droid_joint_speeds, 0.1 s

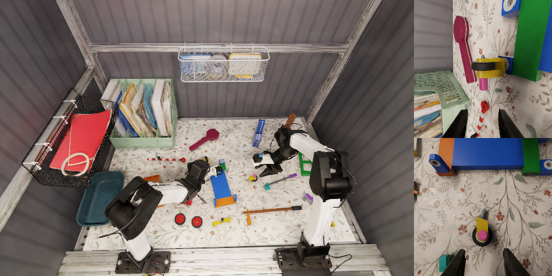R joints 2 117 86 -67 -35 -100, 348 -193 71, -15 58 -80, 98 20 -4, 41. L joints -38 100 44 19 -29 63, 383 99 74, 84 -6 -54, -54 -12 -83, 33. Camera -107 67 894, 63 -1 -78, -2 -100 0

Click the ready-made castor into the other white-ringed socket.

[-0.01, 0.01, 0.02, -0.01, 0.00, -0.01, 0.55, 0.00, 0.00, 0.00, 0.00, 0.00, 0.00, 0.63]
